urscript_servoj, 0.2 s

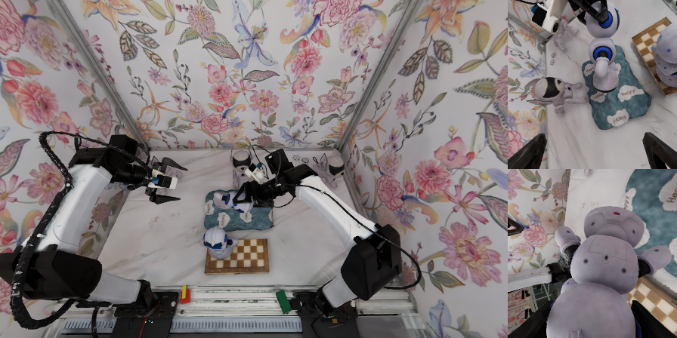R joints 28 94 83 -52 -47 23, 273 -21 228, -6 80 -60, 26 -57 -78, 78. L joints 3 90 94 -80 50 112, 307 188 289, 20 -76 -62, -83 20 -51, 96. Camera -52 -59 796, 64 0 -77, 0 -100 0
servoj([0.4823, 1.6379, 1.4406, -0.9051, -0.8234, 0.3978]) # right
rq_move(50) # right
servoj([0.0479, 1.5681, 1.6386, -1.3975, 0.8717, 1.9545]) # left
rq_move(2) # left

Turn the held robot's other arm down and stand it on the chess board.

servoj([0.4715, 1.5353, 1.4759, -1.2017, -0.6108, 0.5889]) # right
rq_move(157) # right
servoj([0.0639, 1.5905, 1.6501, -1.4764, 0.8631, 1.9779]) # left
rq_move(1) # left
